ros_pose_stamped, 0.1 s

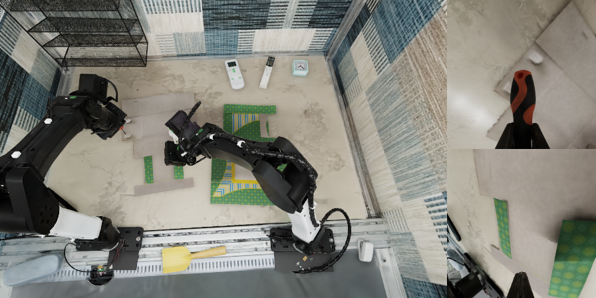R 240 132 59, -11 63 -77, 11 -76 -64, 0. L 354 303 102, 30 5 -95, 76 -62 21, 17. Camera -11 -49 807, 37 0 -93, 1 -100 1
right_pose: {position: {x: 0.2403, y: 0.1319, z: 0.0586}, orientation: {x: -0.939, y: -0.070, z: 0.034, w: 0.336}}
right_gripper: {position: 0.0000}
left_pose: {position: {x: 0.3540, y: 0.3032, z: 0.1015}, orientation: {x: 0.888, y: 0.434, z: 0.147, w: 0.046}}
left_gripper: {position: 0.0170}

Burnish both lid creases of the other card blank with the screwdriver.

right_pose: {position: {x: 0.2388, y: 0.1386, z: 0.0609}, orientation: {x: -0.933, y: -0.072, z: 0.034, w: 0.352}}
left_pose: {position: {x: 0.4012, y: 0.3406, z: 0.1036}, orientation: {x: 0.915, y: 0.276, z: 0.294, w: 0.012}}
left_gripper: {position: 0.0000}
